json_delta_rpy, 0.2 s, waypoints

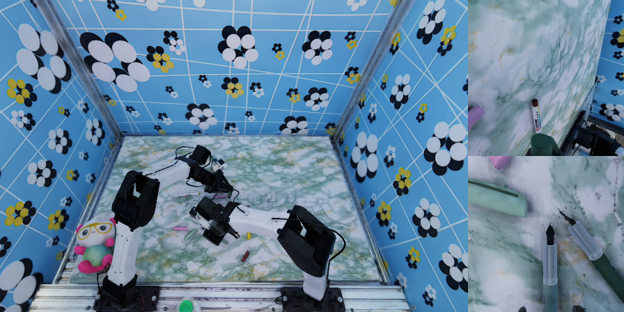R 211 31 36, 15 26 -95, 87 -50 0, 32. L 378 -26 75, -18 -83 -53, -4 -53 85, 16. Camera -100 -45 895, 62 0 -78, 1 -100 0

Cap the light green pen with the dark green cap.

{"right": {"position": {"x": -1.0, "y": -3.5, "z": -22.3}, "rotation": {"roll": -0.3, "pitch": 0.2, "yaw": -0.2}, "grip": 0.34}, "left": {"position": {"x": -13.3, "y": -14.3, "z": -3.2}, "rotation": {"roll": 0.7, "pitch": 0.3, "yaw": 2.3}, "grip": 0.00}}
